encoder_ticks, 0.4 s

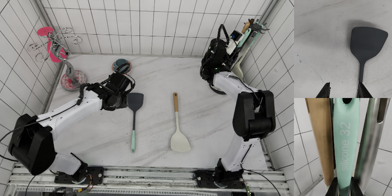R joints 9 108 78 28 66 2, 505 -377 301, 55 -83 -1, -83 -55 1, 13. L joints -33 83 61 -44 -12 -41, 302 155 132, 45 -3 -89, 15 -98 11, 35. Camera -126 30 850, 54 -1 -84, 2 -100 2
2153,3274,2938,2365,2794,2065,13,1669,2991,2744,1543,1906,1586,35

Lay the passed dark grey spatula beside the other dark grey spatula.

2091,3139,2782,2395,2496,2056,0,1669,2991,2744,1543,1906,1586,36
